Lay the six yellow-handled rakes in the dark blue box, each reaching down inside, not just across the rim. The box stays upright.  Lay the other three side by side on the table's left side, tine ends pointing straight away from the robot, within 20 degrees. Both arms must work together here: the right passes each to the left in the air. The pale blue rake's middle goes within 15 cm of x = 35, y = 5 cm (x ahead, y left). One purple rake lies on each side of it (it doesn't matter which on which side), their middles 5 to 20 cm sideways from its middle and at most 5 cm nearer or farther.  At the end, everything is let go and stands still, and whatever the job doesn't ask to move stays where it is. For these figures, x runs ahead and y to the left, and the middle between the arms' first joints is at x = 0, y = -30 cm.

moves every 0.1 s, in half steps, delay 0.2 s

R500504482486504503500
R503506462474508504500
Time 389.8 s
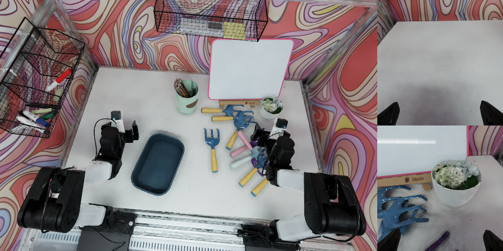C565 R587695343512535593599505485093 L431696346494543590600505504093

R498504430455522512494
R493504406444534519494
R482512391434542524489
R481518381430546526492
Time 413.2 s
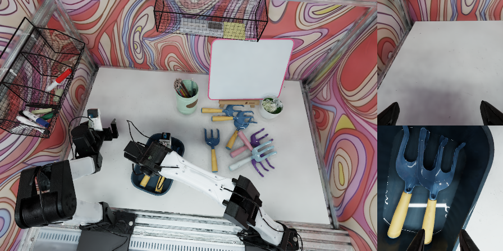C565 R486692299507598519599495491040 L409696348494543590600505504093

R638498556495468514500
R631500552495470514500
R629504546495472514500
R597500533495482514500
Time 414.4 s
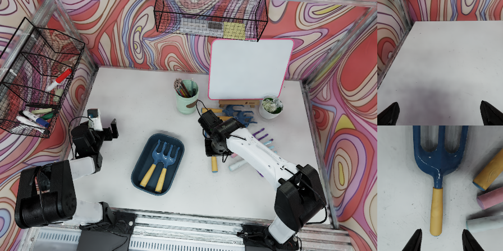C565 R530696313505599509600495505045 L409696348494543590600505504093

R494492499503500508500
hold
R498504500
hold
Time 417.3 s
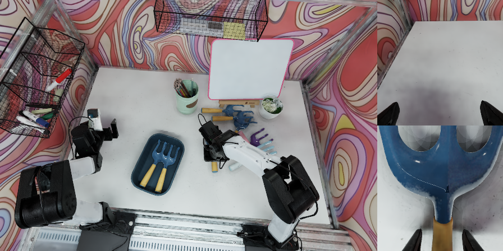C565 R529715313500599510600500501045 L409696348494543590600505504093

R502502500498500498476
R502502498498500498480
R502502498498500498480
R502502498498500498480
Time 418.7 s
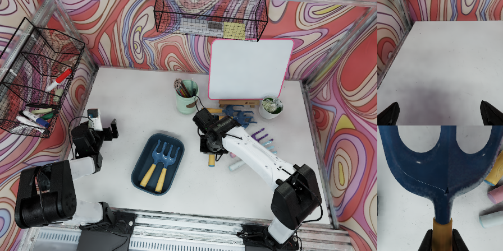C565 R519691312502599513599500489021 L409696348494543590600505504093

R348502446513550509490
R353504447513550509490
R359498449513546509490
R363492450515542509490
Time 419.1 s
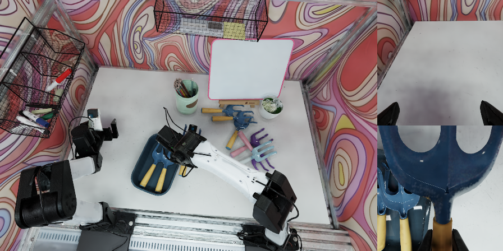C565 R492693302501598518596504472021 L409696348494543590600505504093

R386488462513530509490
R411488472509520507490
R461486486506512503490
R491482495504508500490
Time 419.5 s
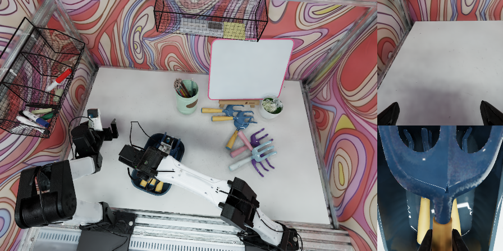C565 R469695295498597524591512460021 L409696348494543590600505504093

R512482497
R510480499
R504482502
R502482502
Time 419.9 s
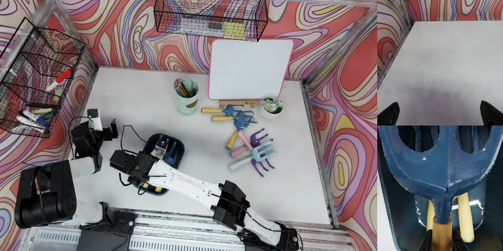C565 R467695294499597525590512457021 L409696348494543590600505504093

R500484502
R500486500
R500490500
R500490500
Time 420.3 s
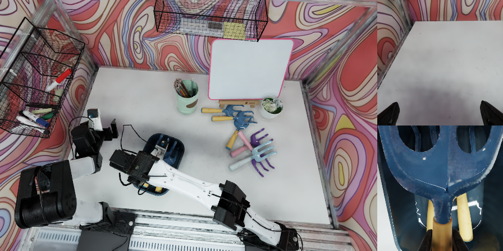C565 R467694294500597526589512457021 L409696348494543590600505504093

R500492500
R500492500
R500492500
R500494500
R500494500
R500494500
R500494500
R500494500
R500494500
R500494500
hold
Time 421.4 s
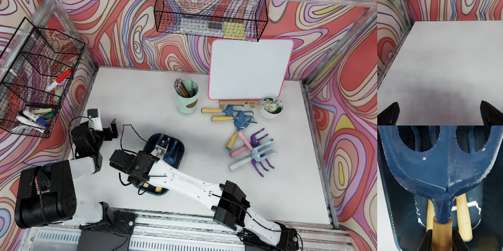C565 R468693294500597526589512457021 L409696348494543590600505504093

hold
hold
hold
hold
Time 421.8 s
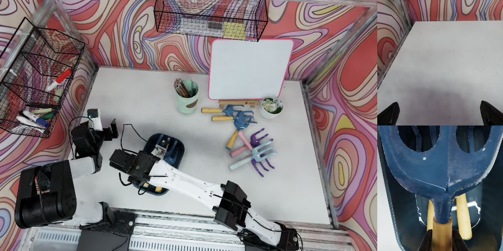C565 R468693294499597526589512457021 L409696348494543590600505504093

hold
R486526503503500506490
R475550508505500512490
R477576508505500510490
R479586508503500510490
R484568505503500508490
R488552505503500506490
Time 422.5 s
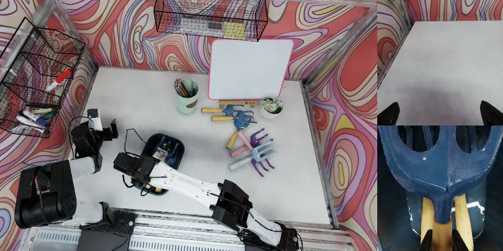C565 R469703294500597526589512457021 L409696348494543590600505504093

R486532503
R488524503500500504490
R494518503500500502519
R496514500500500500519
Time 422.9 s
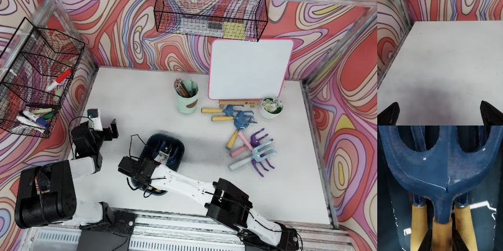C565 R469710294499596526589513457021 L409696348494543590600505504093

R504512498498500496516
R511512493495500492500
R519482490495500488500
R527452487493498487500
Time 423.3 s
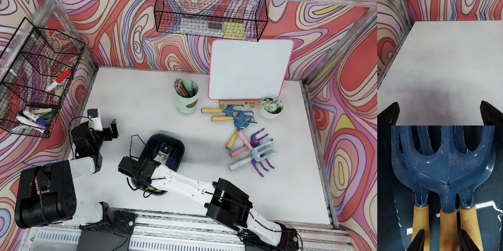C565 R468710295498596527589514457038 L409696348494543590600505504093

R527408489493500489500
R522374496495500494500
R526382504498506504500
R539406508499510508500
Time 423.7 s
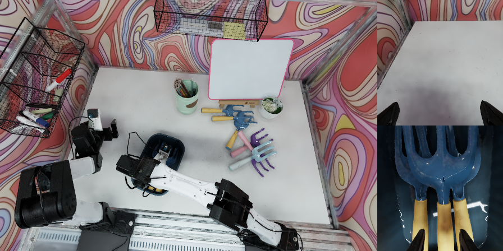C565 R469700294500597526589511457038 L409696348494543590600505504093

R584454514492520503500
R614492520488526501500
R645520521486532497500
R651524522484532501500
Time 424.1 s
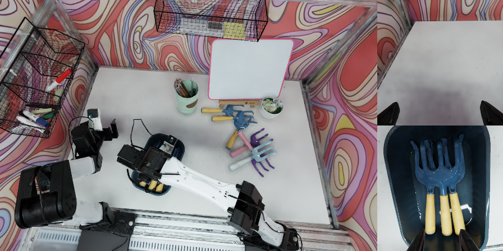C565 R480686297499596527586514450038 L409696348494543590600505504093

R647520523486532505505
R647518523487530507505
R647520521486530505505
R647522521486526503500
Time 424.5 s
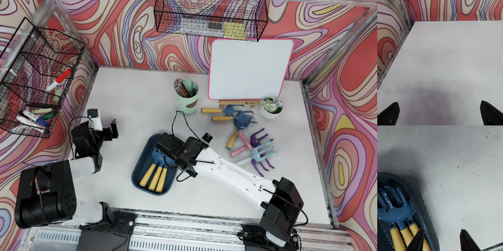C565 R509688301507598520574508433043 L409696348494543590600505504093

R647524521486524503500
R648526521484524503500
R644524519484524503500
R638524519484522503500
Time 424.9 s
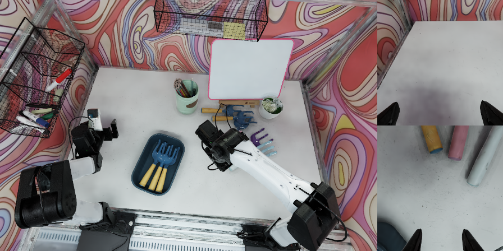C565 R538691305511599513558504419045 L409696348494543590600505504093

R604520513488518503500
R575518507490514505500
R530514501492504505500
R504512500495498507500
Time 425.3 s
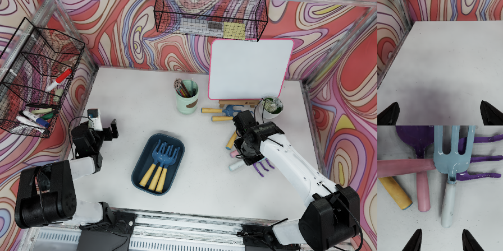C565 R561692309513599506542500409045 L409696348494543590600505504093

R490510497495494507500
R488510497495496507500
R488510495494496505500
R490510497494496505500
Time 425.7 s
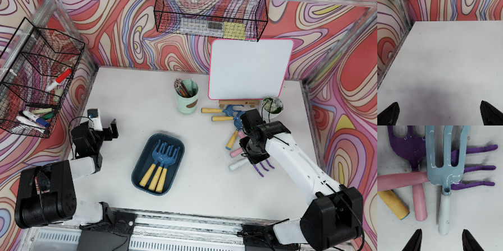C565 R562693309513599506542500409045 L409696348494543590600505504093

R492510497494498505500
R494508497
R496508498
R498508498
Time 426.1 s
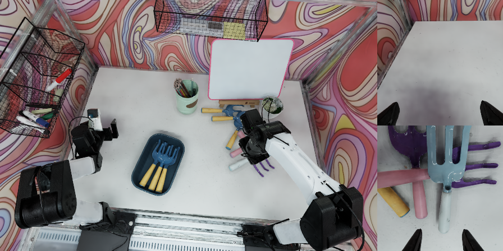C565 R561693309510599505543500410045 L409696348494543590600505504093

R500508500
R502506500
hold
hold
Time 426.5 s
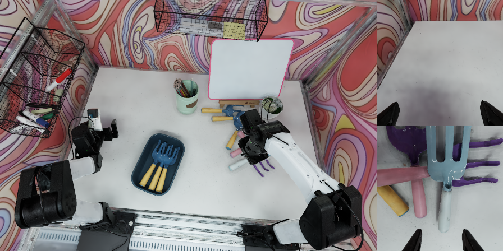C565 R561694309510599504543499410045 L409696348494543590600505504093

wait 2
R496520504511506491500
R493540507521514484500
R496568502518512482500
R500578504517510486500
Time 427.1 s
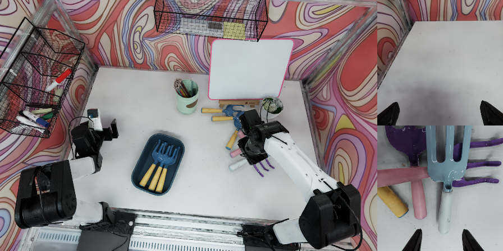C565 R560697308512599505543499410045 L409696348494543590600505504093

R509570511513508491500
R511560511509506493500
R509542513508504495500
R511530513508504495500
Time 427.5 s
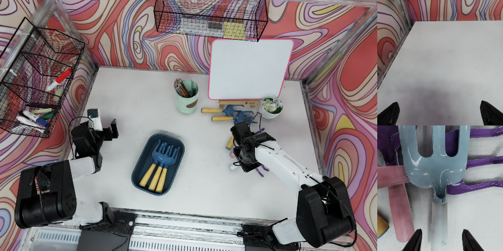C565 R560709305517598506540498409045 L409696348494543590600505504093

R513522509506504495500
R512518503501502494500
R510510501501502494500
R512506501501502494500
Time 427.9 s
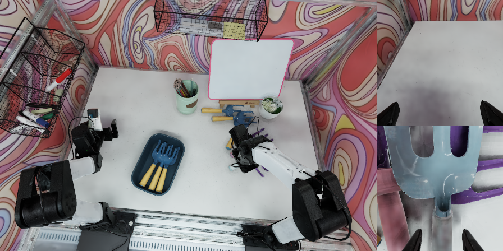C565 R560713306517598507540499409045 L409696348494543590600505504093

R510502501504502496500
R510502501504502496500
R510502499502502496500
R510500501502502496500
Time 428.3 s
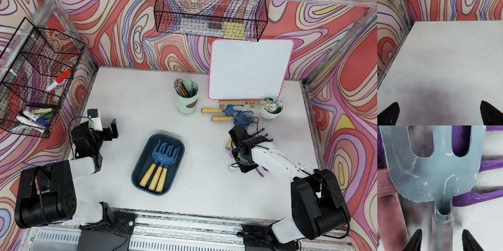C565 R560713306518598507540499409045 L409696348494543590600505504093

R510500501
R508500499
R504500500
hold
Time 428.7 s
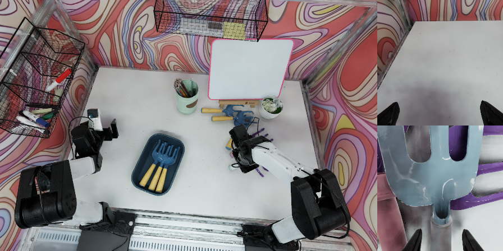C565 R562714306519598507540499408045 L409696348494543590600505504093

hold
hold
R498498502502500500460
R498498502502500500460
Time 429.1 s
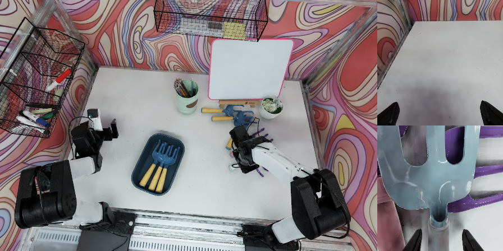C565 R562714306520598507540498408045 L409696348494543590600505504093

R498498502502500500476
R500498500500502500480
R500498500500502500480
R500498500500502500480
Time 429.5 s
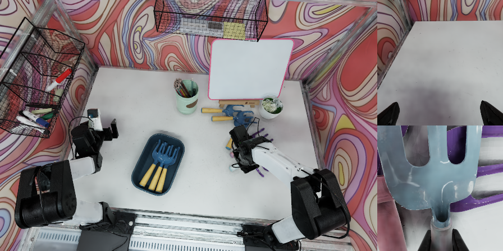C565 R562714306520598507540499408022 L409696348494543590600505504093

hold
hold
hold
hold
R505472486494500497490 L536512475482508476500
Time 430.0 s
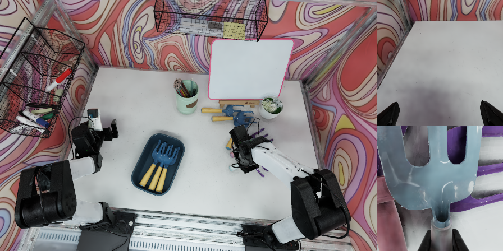C565 R562714306520598507539499408022 L409696348494543590600505504093

R511448469486500495490 L573524447465516449500
R511400467486500495490 L615500423457526422492
R510360473489500495490 L640476411453532404492
R495336494498498500490 L656452407452538396490
R484332505502498502490 L663438411454540394494
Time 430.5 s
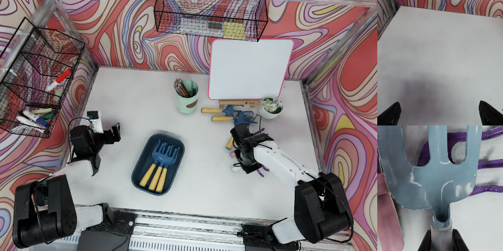C565 R562703304521598503539495408022 L419694340514553584598479497086

R450362525523480514490 L661430413456540392492
R419390536545462526490 L657424413456540392494
R385418535562444541490 L651414418458540393492
R358428547575434555490 L646400424464542397494
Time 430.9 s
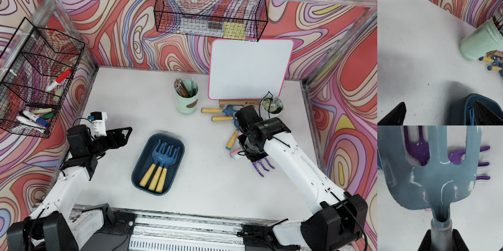C565 R557680310516597517544508411022 L441684329554549569575435488075

R338440549576428567490 L640398423469542402492
R324440552577424573490 L631404422471540408495
R318430551576422581490 L612420425477536420494
R313416545576420587490 L593426437482532431500
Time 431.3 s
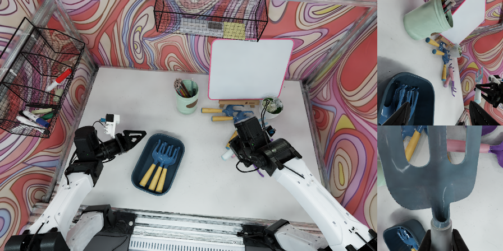C565 R539675312482588545560546434022 L463672319583525550534406491066

R317400539575420594490 L570452449483524449500
R320388531573420598490 L556478459483520463500
R331386523567422600490 L533484471490512477500
R341396515559424599490 L517484486497506486500
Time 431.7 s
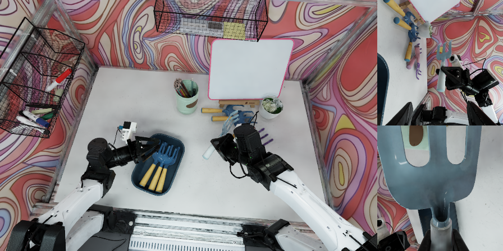C565 R518673316439560552550580466022 L476668310593506535506400501062

R358412507547430592490 L504478496503500492500
R369418500540434589490 L504486498504500496500
R391442498531444571490 L504494498
R411462496523456554490 L504496496
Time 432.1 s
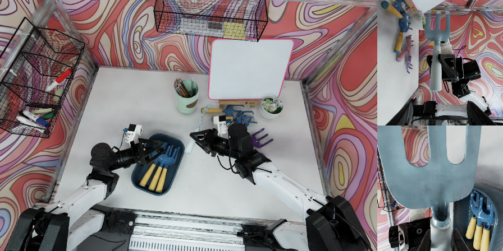C565 R499672322412527539523596485022 L478667308594502533501400503062

R441448493524468540490 L502498498
R465426489529478529490
R479418488530482525490
R483430488528486520490
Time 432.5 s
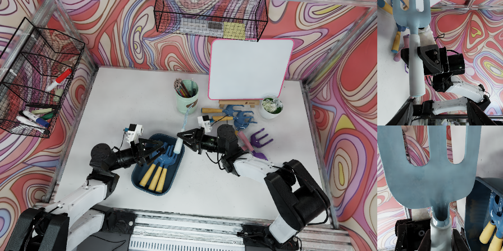C565 R490676323405513527509598484022 L478666308595501532500400502062

R485444487526486516490
R487452487523488512490
R487458489521490510490
R491470491517492508490
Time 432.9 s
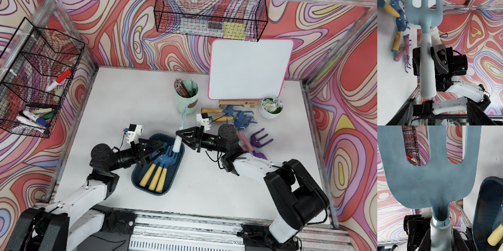C565 R489671322403507525505599490022 L478666308595501532500400503062

R495480494512496505490
R500490500508498503490
hold
hold
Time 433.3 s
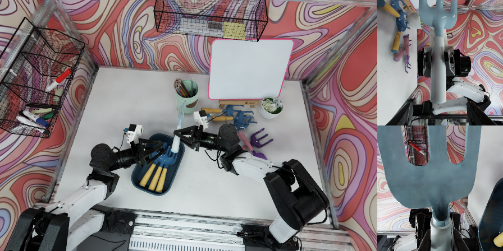C565 R487667321402502521501600497022 L478666308595501532500400503062

R500506504
R502508504
R502508504
R502504504
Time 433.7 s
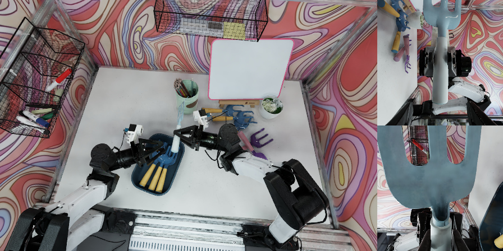C565 R487667321402501521501600498022 L478666308595501532500400503062

R502504502
R502504502
R502504502
hold
L513498509502496500493
L528498520502494502493
L543496526504494502491
L549486534506494501494
